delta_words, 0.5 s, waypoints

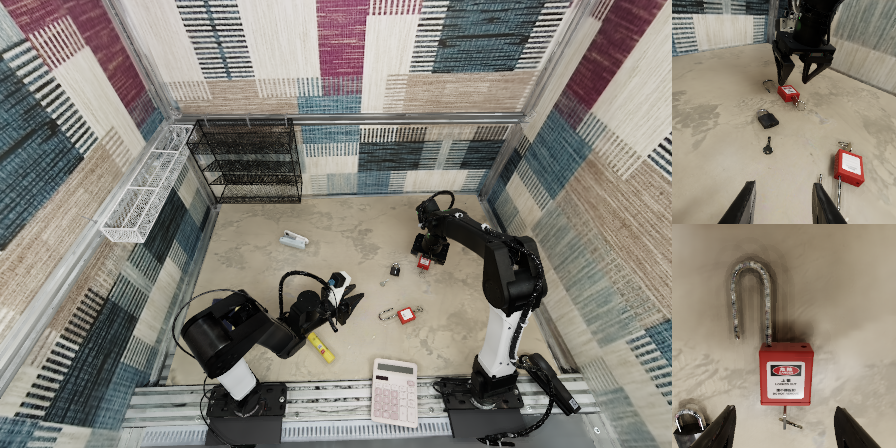R 295 827 523, 7 99 15, 91 0 -42, 62. L 46 765 368, 79 20 58, 61 -16 -78, 36. Camera 884, -1 77 63, 100 2 0

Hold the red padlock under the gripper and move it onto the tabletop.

R right 4 down 40 away 8 tipnear 1 ccw 1 open 1 L down 1 tipaway 0 open 1
